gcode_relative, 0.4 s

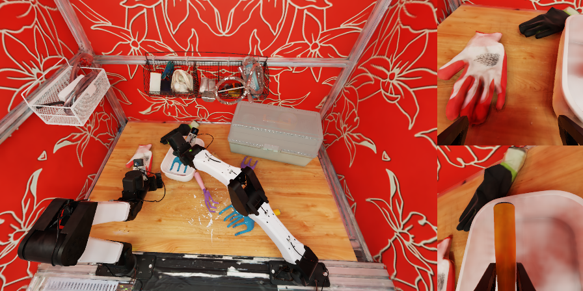R 482 157 83, 73 23 -64, -10 -89 -44, 20. L 346 307 54, 86 12 -49, 15 -99 2, 93. Camera -98 -34 794, 65 3 -76, 4 -100 -1

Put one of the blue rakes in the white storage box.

T1 G91 G1 X0.4 Y5.9 Z-20.4 A-0.1 B0.3 C-0.2 S0.0
